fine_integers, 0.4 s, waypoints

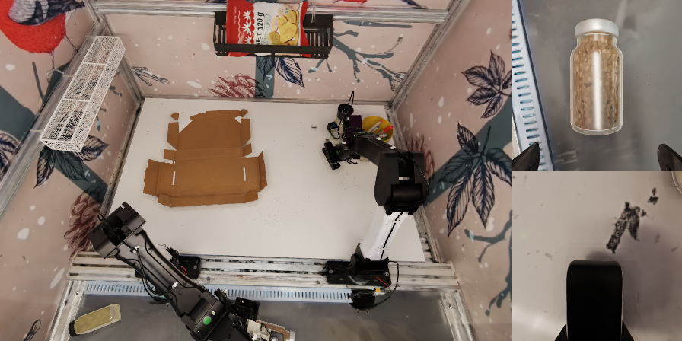R 436 -264 23, 37 14 -92, 32 -95 -1, 28. L -173 33 98, -8 -40 -91, -98 20 0, 91. Camera -160 29 929, 50 1 -87, 3 -100 1
43631,-26409,2279,-29601,-4900,-6136,2811,-17251,3277,9804,17709,-21630,3815,9080

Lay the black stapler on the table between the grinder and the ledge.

44066,-26102,1039,-29593,-5188,-6364,0,-17246,3286,9802,17720,-21621,3817,9080
